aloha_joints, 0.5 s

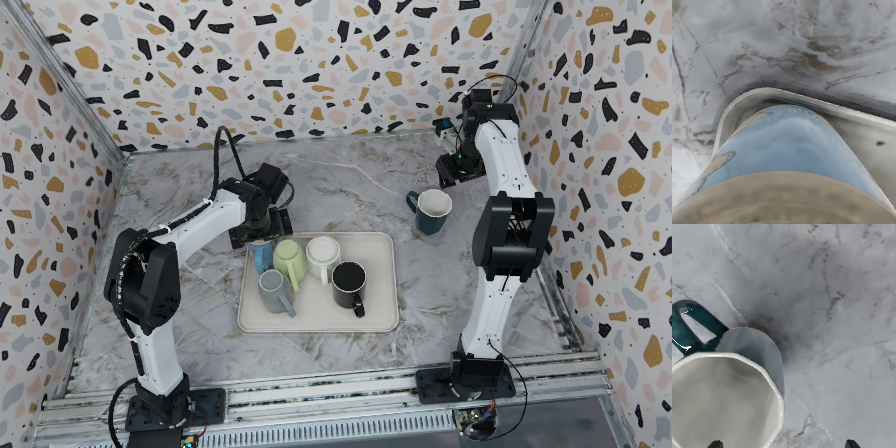R joints -8 116 111 -75 -5 -23, 424 -348 170, 19 6 -98, 29 -96 0, 54. L joints -32 112 87 -54 -12 -42, 367 117 86, 27 6 -96, 21 -98 -1, 95. Camera -171 -40 943, 54 -2 -84, -8 -100 -2
[-0.558, 1.962, 1.518, -0.935, -0.204, -0.734, 1.00, -0.133, 2.020, 1.945, -1.317, -0.085, -0.410, 0.57]

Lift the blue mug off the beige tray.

[-0.558, 1.962, 1.517, -0.937, -0.205, -0.733, 0.45, -0.133, 2.020, 1.945, -1.317, -0.085, -0.410, 0.57]
